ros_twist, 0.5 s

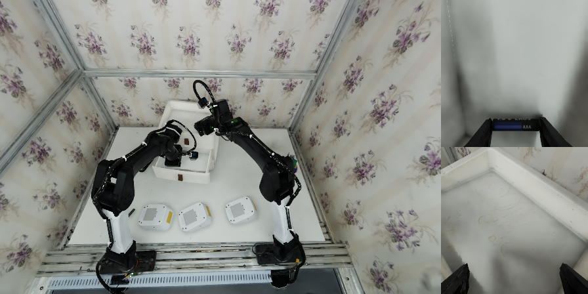R 517 -1 271, 70 46 -55, 59 -81 7, 89. L 420 135 105, 31 -12 -94, -95 7 -32, 44. Camera -145 -16 882, 64 -7 -77, -6 -100 3

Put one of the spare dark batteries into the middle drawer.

right_twist: {linear: {x: 0.000, y: 0.000, z: 0.000}, angular: {x: 0.00, y: 0.00, z: 0.00}}
right_gripper: {position: 0.090}
left_twist: {linear: {x: -0.002, y: 0.002, z: 0.006}, angular: {x: 0.02, y: 0.01, z: 0.00}}
left_gripper: {position: 0.059}
